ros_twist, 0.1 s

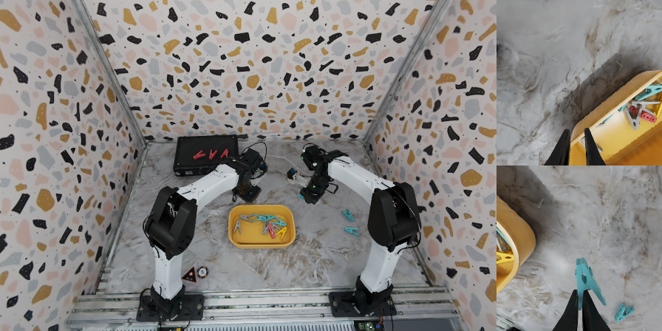R 340 -177 93, 3 6 -100, 73 -68 -2, 4. L 352 53 107, 23 -19 -95, -66 -76 -1, 17. Camera -134 80 879, 64 -3 -77, -2 -100 2

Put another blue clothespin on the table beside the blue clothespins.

right_twist: {linear: {x: 0.030, y: -0.096, z: -0.027}, angular: {x: -0.01, y: 0.01, z: 0.06}}
right_gripper: {position: 0.000}
left_twist: {linear: {x: -0.079, y: -0.070, z: -0.003}, angular: {x: -0.06, y: 0.15, z: 0.19}}
left_gripper: {position: 0.018}
